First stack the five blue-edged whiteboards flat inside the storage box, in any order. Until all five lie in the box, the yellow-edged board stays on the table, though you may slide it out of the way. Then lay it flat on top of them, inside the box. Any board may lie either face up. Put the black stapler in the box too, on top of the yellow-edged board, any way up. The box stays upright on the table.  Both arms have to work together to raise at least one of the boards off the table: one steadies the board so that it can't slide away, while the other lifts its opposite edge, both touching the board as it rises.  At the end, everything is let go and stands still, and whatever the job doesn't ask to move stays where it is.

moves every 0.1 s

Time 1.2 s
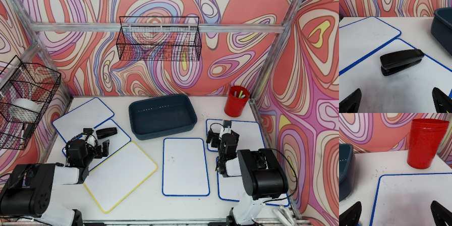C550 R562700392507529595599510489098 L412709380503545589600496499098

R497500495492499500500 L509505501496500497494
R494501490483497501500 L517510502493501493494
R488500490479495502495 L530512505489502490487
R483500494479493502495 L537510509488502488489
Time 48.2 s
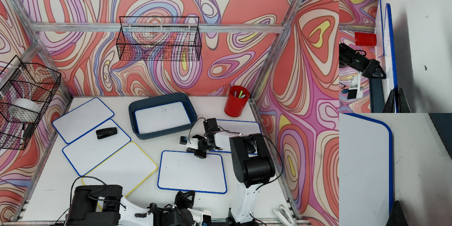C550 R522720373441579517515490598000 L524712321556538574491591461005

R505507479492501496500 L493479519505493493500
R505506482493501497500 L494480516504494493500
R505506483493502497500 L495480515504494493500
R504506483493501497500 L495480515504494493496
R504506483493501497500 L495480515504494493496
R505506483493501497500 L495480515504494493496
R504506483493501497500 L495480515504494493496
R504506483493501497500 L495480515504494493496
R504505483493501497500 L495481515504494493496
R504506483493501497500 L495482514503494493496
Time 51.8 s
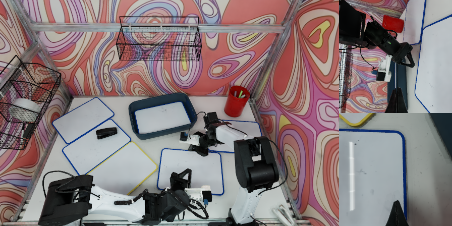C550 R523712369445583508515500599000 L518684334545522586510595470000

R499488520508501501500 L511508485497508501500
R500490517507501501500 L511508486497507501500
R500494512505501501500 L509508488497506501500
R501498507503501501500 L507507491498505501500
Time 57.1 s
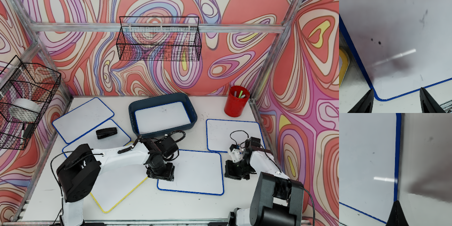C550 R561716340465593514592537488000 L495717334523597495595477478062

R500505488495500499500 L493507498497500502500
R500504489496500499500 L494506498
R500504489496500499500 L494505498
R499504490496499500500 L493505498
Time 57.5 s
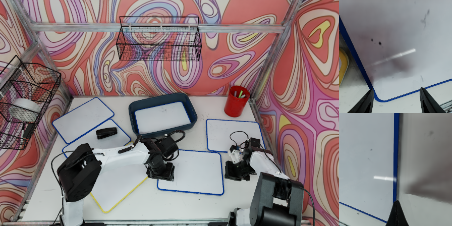C550 R561716339465593512592536486000 L495717334523597495595477479062

R499502493 L494505498
R500501496 L494504497
L496503497
L497501497
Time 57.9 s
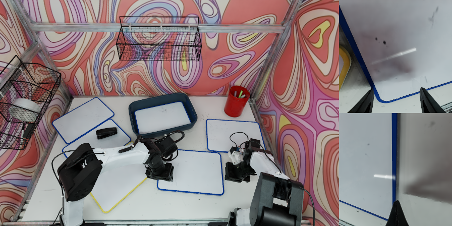C550 R561717337465593510592536485000 L494718334521597493595478480062

L498500498
hold
hold
hold
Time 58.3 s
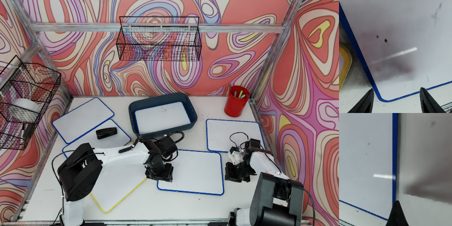C550 R561717337465593510592536486000 L493719334521598493595478479062

hold
hold
R500501494498500500500 L498498503501498499500
R501502488496500499500 L495496506502496498500
R501502483494500499500 L494494509503495498500
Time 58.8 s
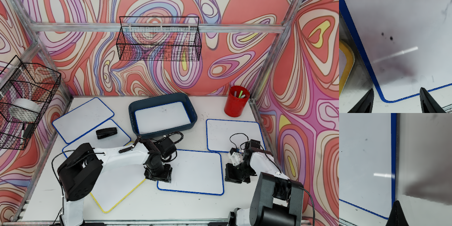C550 R561717335465593508592535485000 L491720333519598492596480480062

R502501481493500498500 L495489513504493496500
R502504487496500498500 L501490512505495495500
R502508493 L504494510505496495500
R501511497 L506498508505497496500
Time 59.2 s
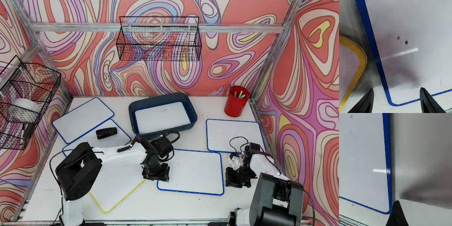C550 R562719331466594503593534483000 L489721334520598492596479483062

R502512502 L506501508505497496500
R502510505 L506504508504497496500
R503509505 L506507507504498497500
R502506506 L507509507504498497500
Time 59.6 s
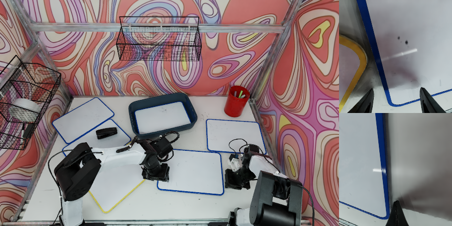C550 R561722330466594502593534483000 L489721334521598494596478483062

R501506505 L507512507504498497500
R500506504 L508511507503498498500
R499505504 L509510507503498498500
R497505505 L511508507503498498500
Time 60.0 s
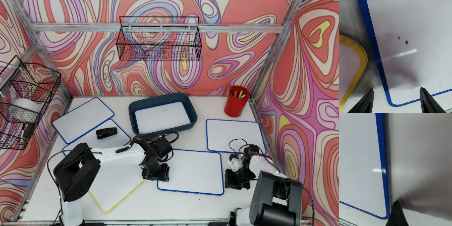C550 R561722330466594502593534483000 L489721335521597494596478484062

R495504505 L514507507503498498500
R493504505 L515506507503498498500
R492503505 L517505508503498498500
R493503503501500501500 L519504508504499496500
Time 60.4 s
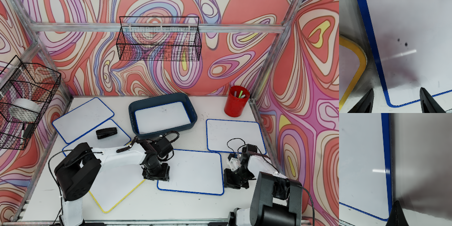C550 R560722331467594503593533484000 L490721335521598494596478485062

R493502501500500502500 L522502508504500494500
R492502500500500503500 L526498509505501491500
R491502500500500504500 L531494510505501489500
R486501498499500506500 L541487511507502484500
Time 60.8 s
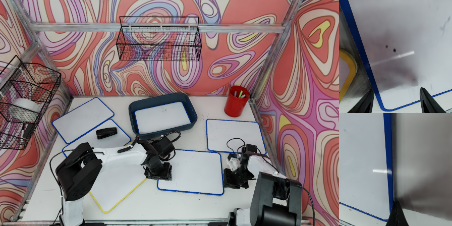C550 R560722331466594503593534484000 L493721336525597496595475484062

R483501496499499509500 L549481512507503480500
R482501496498499509500 L550479511507503480500
R482501496498499509500 L550478512508503480500
R482501496498499509500 L550477512508503480500
R482501496498499509500 L550475511512502477500
R482501496498499509500 L550472511517500475500
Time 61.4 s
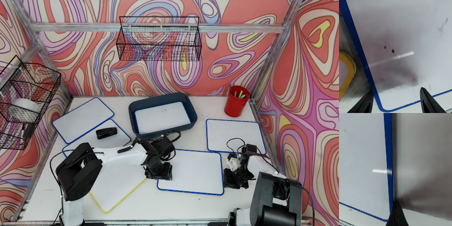C550 R560722331466594503593534484000 L493721336525597498595474484063

R482501496498499509500 L550470510521499473500
R482501496498499509500 L551468510523498472500
R482501496498499509500 L550467510523498470500
R482501496498499509500 L550466509522498469500
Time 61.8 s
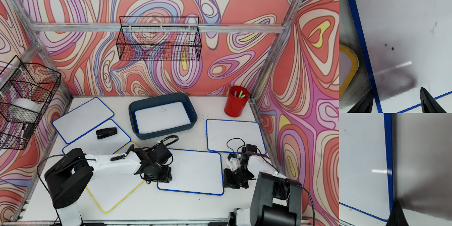C550 R560722331466594503593534484000 L493721336531594514594471483063

R482501496498499509500 L550465508522498468500
R482501496498500509500 L549464507521497468500
R482501496498499509500 L547463507519497465500
R482501496498499509500 L545462506517496462500
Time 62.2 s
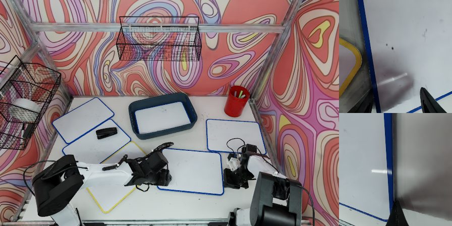C550 R560722331466594503593534484000 L493720337540587530592463483063

R482501496498499509500 L543462505512497461500
R483501496498499509500 L541463505509498462500
R483501496498500509500 L539464504505500463500
R482501496498499509500 L537466503503501463500
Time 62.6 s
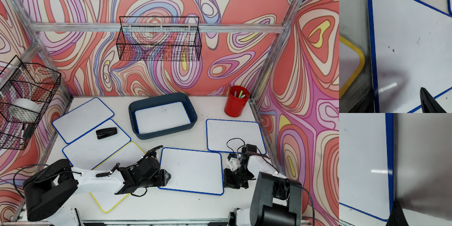C550 R560722331466594503593534484000 L493718338552576541585449487063

R482501496498499509500 L534469500501503464500
R482501496498499509500 L532473496499505465500
R483501496498499508500 L527477492498507468500
R484501497499499508500 L522481489497509470500
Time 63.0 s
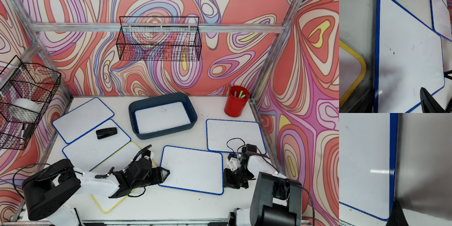C550 R560722331466594503593534483000 L494717341563563545573433491063

R486501497499500507500 L517484487496509473500
R487501497499500506500 L513487487495509476500
R488502498499500505500 L509487486494509479500
R490502498499500505500 L506487486494508481500
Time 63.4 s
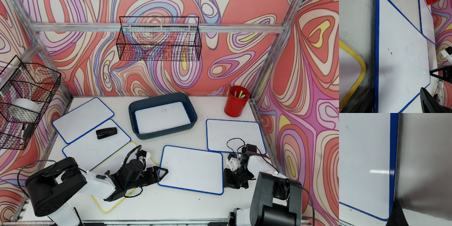C550 R560722331466594503593534483000 L493716341574552543560421491063

R491502498499500504500 L503486487494507482500
R492502499499500503500 L501486490495506483500
R491502500500500503500 L505483491496505482500
R491501502 L508480491496504480500
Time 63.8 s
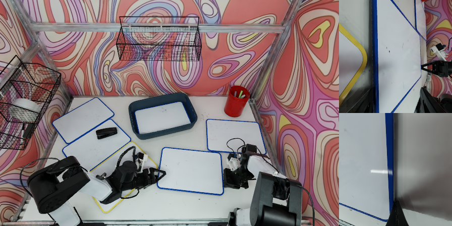C550 R560722331466594503593534483000 L492715338581545538550413495063

R491501502 L508476493497503479484
R491501501501499503500 L508473494498503478484
R491501501501499503500 L510467496499503476468
R491501501501499503500 L513459499502503473475
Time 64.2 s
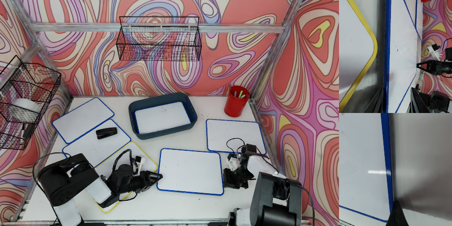C550 R560722331466594503593534483000 L490716336585539535541409503030

R491501501500500503500 L513457501504503476487
R491501501500500503500 L514455503506502480476
R492501501 L514456504507502484476
R492501501 L514458504507501487491
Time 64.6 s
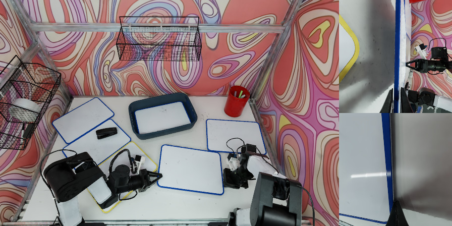C550 R560722331467594503593533483000 L492711336589528535529404502008

R492501501500500503500 L511469503504500491492
R493501501 L508478504503499494493
R495501502501500502500 L505486505503498496494
R495501502 L505489505503498497494
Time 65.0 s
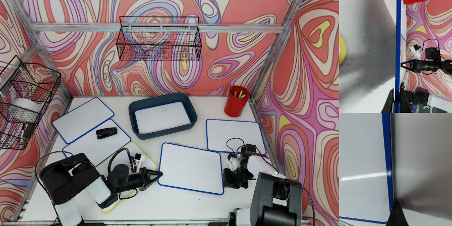C550 R560722331467594503593533483000 L492707336590525535526403502006

R495501502 L505489504503499497494
R495501502 L505489504502499497494
R495501502 L505489504502499497494
R495501502 L505489504503499497494
R495501502 L506489504503499497494
R495501502 L505489504502499497494
R495501502 L505490504502499497494
R495501502 L512484500503500496514
R495501502 L518480495504501495510
R495501502 L521479495504501495511
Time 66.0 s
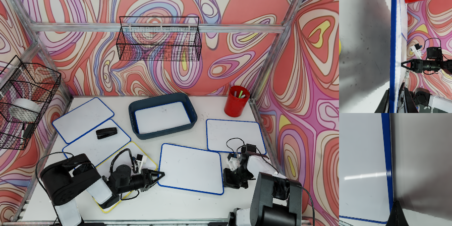C550 R560722331467594503593533483000 L495708335590526534527404502017

R495501502 L517476498504501493500
R495501501 L511476503504499493500
R496501501 L509477504504499493500
R496501501 L508478503504500493500
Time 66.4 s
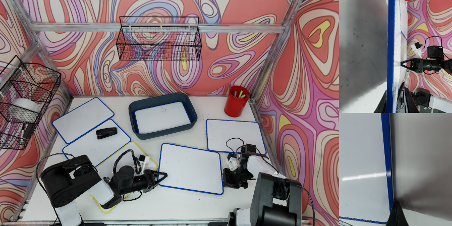C550 R559722331466594503593534483000 L497707334590527535528404502019

R496501501 L507479503505500493493
R496501501 L505481503505500493493
R496501501 L504483503505500493484
R496501501 L502484504504500493487
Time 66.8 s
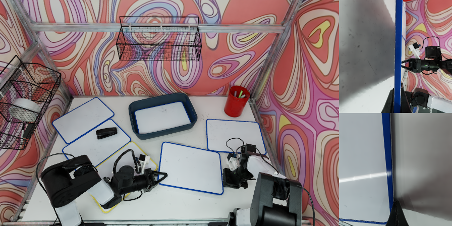C550 R559722331466594504593534483000 L498706335590524535525403501006

R496501501 L501488504504500495494
R496501501 L500494503502499497495
R496501501 L500494502502499498495
R496501501 L500494502502500498495
R496501501 L500494502502500498495
R496501501 L501494501502500498495
R496501501 L500495502502500498495
R496501501 L500495502
R496501501 L500495501
R496501501 L500495501
R496501501 L501495501
R496501501 L500495501
R496501501 L500495501
R496501501 L500496501
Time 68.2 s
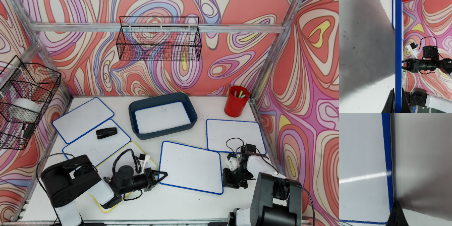C550 R559722331466594504593534483000 L498705335591523535524403500005

R497501501 L501496501
R497501500 L501496500
R497501500 L501495500
R497501500 L501496500
R497501500 L501496500
R497501500 L501496500
R497501500 L501496500
R497501500 L501496500
R497501500 L501496500
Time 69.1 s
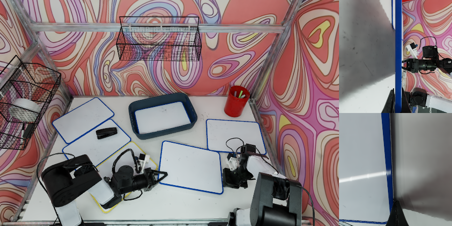C550 R559722331466594504593534483000 L498705335591523535524403500005

R497501500 L501496500
R497501500 L501496500
R497501500 L501497500
R497501500 L501497500
R497500500 L501496501500499499495
R497500500 L500497502500498500495
R497496500 L500491503
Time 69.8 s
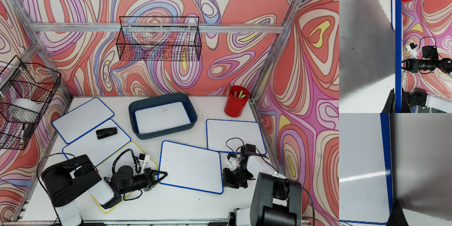C550 R559722331466594504592534483000 L498704335591522536524403499005

R497492500 L500485503
R498483500500500500500 L499475502
R500474500 L498471501
R514466501 L499466501497499502495
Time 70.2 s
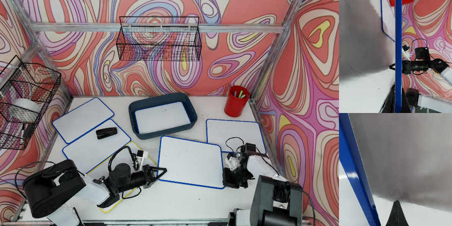C550 R559718331466594503593534484000 L497694336591517538520402496005

R527463501501500498500 L500463501496500504495
R528473507503496497500 L499477502493500506495
R521483512505490495500 L497494504491500509495
R515491518507485494500 L496512505489500512495
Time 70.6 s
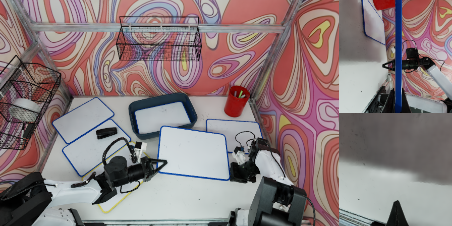C550 R565711334467594507593534487000 L498680337591513539517402494005

R515495522508485493500 L495516505489500512495
R520494533511483491500 L494502511492499509495
R523493543515481489500 L495486518495498505495
R521493538513485491500 L496483516497499503495
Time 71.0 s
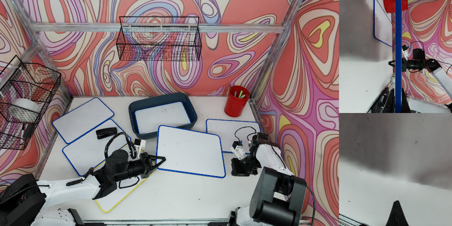C550 R569711342469595509595530504000 L496679342589521541523403500005

R521494540514484490500 L496485519498499503495
R522494543514482489500 L495490520497499504495
R520494537512485490500 L496495516497500505495
R520494541513484489500 L496495520497499505495
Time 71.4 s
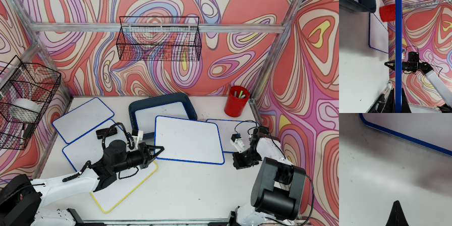C550 R573711351473595515595524521000 L495673349588519545521402499005

R521493544514483488500 L496499523496499505495
R518494538512486489500 L497503519496499505495
R520494542513485488500 L495504522496498506495
R522494544514483487500 L494503524496499506495
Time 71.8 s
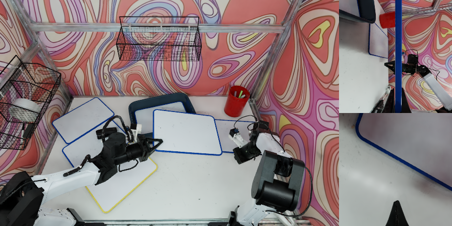C550 R576711360477595520592515536000 L493671356586520548522402500005

R519494539511486489500 L495503520496499505495
R521494543512485488500 L493502523496499505495
R521493545513484487500 L492502523495499505495
R519493539512486488500 L494503519495500505495
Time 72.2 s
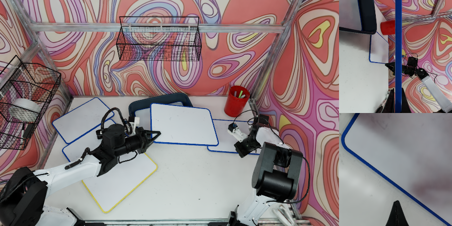C550 R580712369480595525587505548000 L491669363584520551523403501005

R519494542512485487500 L491502521496499504495
R520494545513484485500 L490503522496499504495
R518494540511487487500 L493505518495500504495
R519495542512486486500 L491503521495499504495
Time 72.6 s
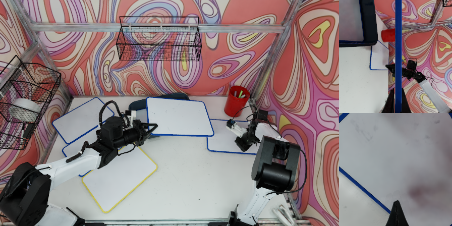C550 R584713380485594531578492562000 L487667372581521555523403502005

R520494545513484485500 L489502522495499504495
R518494540511487487500 L492502517495500504495
R519494543512486486500 L488502520496499504495
R520494546512485484500 L487503521495499504495
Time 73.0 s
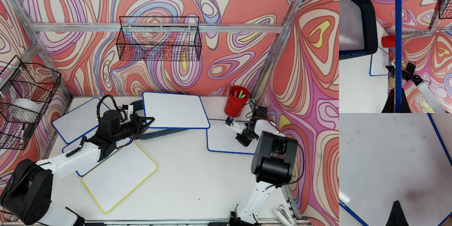C550 R587714389489592537567480571000 L484664380579521558524403503005

R517493540511488486500 L490505516495500504495
R518494543512487485500 L487505519495499504495
R519495545512485483500 L485504521495499504495
R522495553514483481500 L482503527495499503495
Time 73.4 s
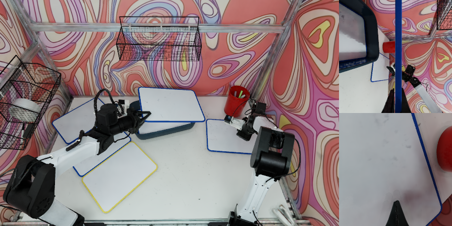C550 R591715400493590544553467578000 L479663387577522561524403504005

R522496555514482479500 L479503529495498503495
R517494541511487484500 L486505518495499503495
R516493538511489484500 L488508514495500503495
R515492536511490485500 L490509513495501503495
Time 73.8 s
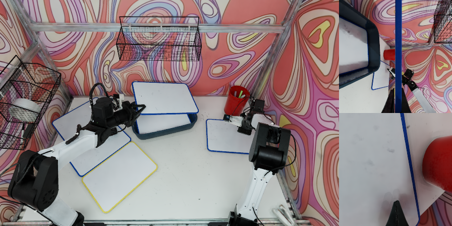C550 R594716410497587550536454581000 L474662395574522564524403504005

R516493537511490485500 L489510515496500502495
R514493531509493487500 L490509512496500502495
R513494526507494489500 L494513508495501502495
R511493524507496490500 L498512506496502502495
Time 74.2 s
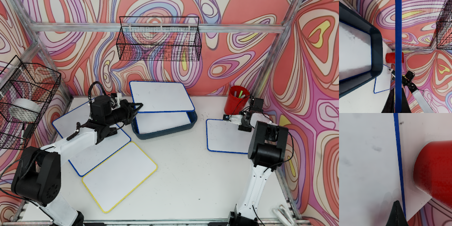C550 R596717416500584554525448581000 L470664399572523566525403507005

R511494524507496491500 L499513505496502502495
R510495521506497492500 L498512505497501502495
R510495521506498493500 L497510505498501501495
R510494520506498493500 L497510505
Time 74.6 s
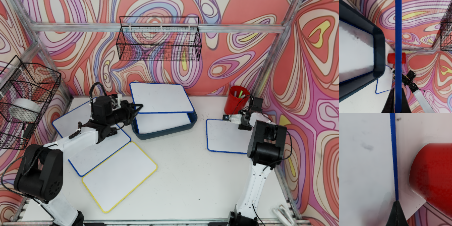C550 R597718419501583556519445581000 L470667401572524566526404508005

R510494520506498493500 L497511505
R510494519505499493500 L497513503497501501495
R509493517505500494500 L498512501496502502495
R508492514504500495500 L499510500496502502495
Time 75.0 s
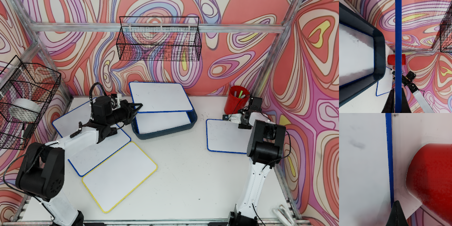C550 R597719422501582557516443581000 L469667402571523566525403507005

R508492512504501496500 L500510499496502502495
R508492512504501496500 L500510499496502502495
R508493511504501496500 L500510499496502501495
R508493511504501496500 L500510499496502501495
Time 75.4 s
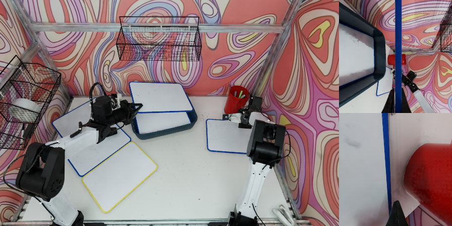C550 R598718423502581558515442580000 L469668402571524566526404507005

R507494509503501497500 L500509499496502501495
R505496506502501498500 L499506499496501501495
R503498503 L500503499
hold
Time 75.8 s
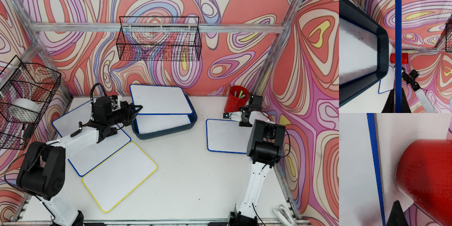C550 R599717425505580560514440579000 L469670402572527564527404510005

L500498500
L500498501
hold
hold
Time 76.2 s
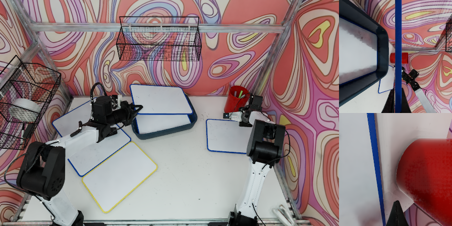C550 R599717425505580560514440579000 L469670402572527564527404510005

hold
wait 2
L500515501
L501530501
L501532501
